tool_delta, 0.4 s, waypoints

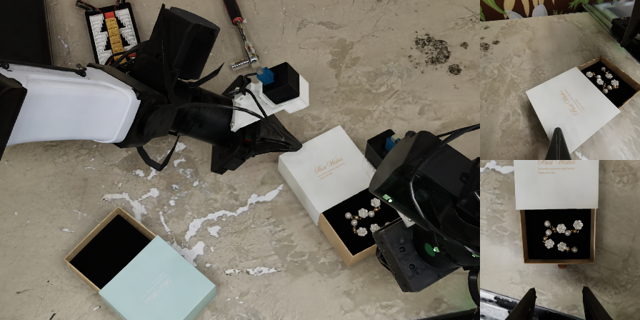R 177 656 269, -17 94 30, 87 0 49, 49. L 60 667 403, 87 49 -4, -4 0 -100, 0. Camera 725, 0 87 50, 100 0 0

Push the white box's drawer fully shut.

R500500500500500500501 L483505506499497498500
